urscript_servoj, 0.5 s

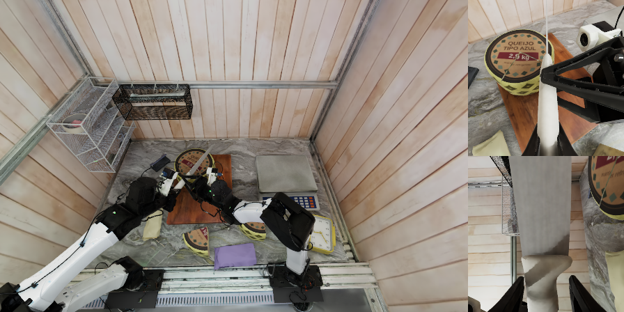R joints 52 106 52 53 -6 92, 313 118 211, 53 85 -1, -5 1 -100, 44. L joints -31 54 46 -27 -2 -1, 271 149 213, 71 -39 -59, -48 -88 0, 16. Camera -114 -66 890, 63 -2 -77, -2 -100 0
servoj([0.9024, 1.8420, 0.9149, 0.9208, -0.1085, 1.6045]) # right
rq_move(136) # right
servoj([-0.5413, 0.9423, 0.7964, -0.4749, -0.0407, -0.0192]) # left
rq_move(213) # left

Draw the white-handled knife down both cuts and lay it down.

servoj([0.9045, 1.8405, 0.9155, 0.9141, -0.1115, 1.5986]) # right
rq_move(89) # right
servoj([-0.5522, 0.9401, 0.7969, -0.4720, -0.0554, -0.0285]) # left
rq_move(255) # left
